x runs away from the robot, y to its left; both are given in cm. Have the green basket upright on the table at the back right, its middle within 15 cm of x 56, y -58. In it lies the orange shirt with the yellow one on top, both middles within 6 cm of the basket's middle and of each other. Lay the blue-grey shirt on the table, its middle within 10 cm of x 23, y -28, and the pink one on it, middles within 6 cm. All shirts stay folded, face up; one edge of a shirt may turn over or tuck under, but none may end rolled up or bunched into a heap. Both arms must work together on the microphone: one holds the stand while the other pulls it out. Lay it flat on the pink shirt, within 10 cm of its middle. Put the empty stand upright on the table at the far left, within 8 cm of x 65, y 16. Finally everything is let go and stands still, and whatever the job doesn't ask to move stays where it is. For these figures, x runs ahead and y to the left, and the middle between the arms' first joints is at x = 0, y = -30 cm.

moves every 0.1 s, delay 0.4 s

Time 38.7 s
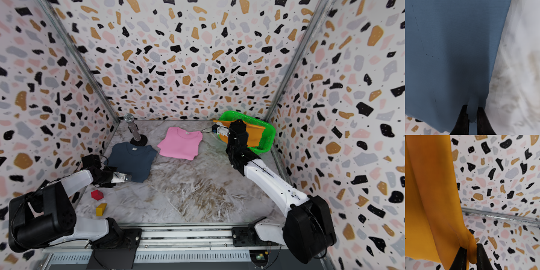C550 R547619376533509594492401513009 L383695337502591541492541409010

R518461506514509505492 L500508492496498500491
R517462506514509505492 L501508492496498500491
R516463505514508504492 L501508492496498500491
R516464504513508504492 L500508492496498500491
R516464504513508504492 L500508492496498500491
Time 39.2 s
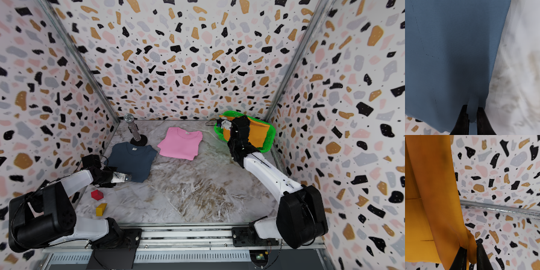C550 R553618381542509590493401513009 L383695337502591541492541409010

R514463503513508504492 L501508492496498500491
R512464502513507504492 L501508492496498500491
R510465500513506504492 L501508492496498500491
R509466499513505504492 L501508492496498500491
R509466499513505504492 L500508492496498500491
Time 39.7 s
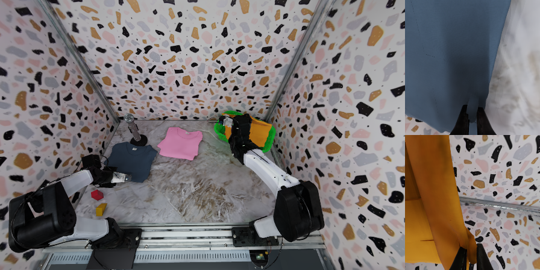C550 R556618384546508588494401512009 L383695337502591541492541409010

R509466499513505504492 L500508492496498500491
R508468499512504504492 L501508492496498500491
R505476499510503503492 L501508492496498500491
R502486499506501502492 L501508492496498500491
R500494499503500501492 L500508492496498500491
